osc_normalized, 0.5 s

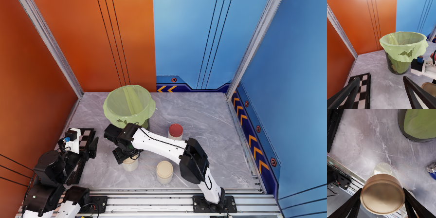R 192 105 140, 11 18 -98, 57 -82 -9, 83. L 215 272 274, 97 -13 -21, -16 -98 -14, 93. Camera -117 -61 868, 64 -1 -77, 0 -100 0

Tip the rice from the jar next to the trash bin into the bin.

[-0.001, 0.001, -0.090, 0.003, -0.003, -0.005, -0.55, -0.007, -0.014, -0.041, -0.007, 0.055, -0.015, -1.00]
